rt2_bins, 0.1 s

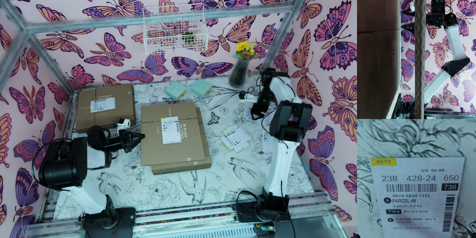R 464 -395 41, -1 0 -100, 85 -53 -1, 94. L 300 172 134, 25 -97 -4, 3 -3 100, 6. Camera -82 12 876, 53 0 -85, -4 -100 -3

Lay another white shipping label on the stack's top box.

0 128 128 128 128 128 128 0 127 128 128 128 129 127 255
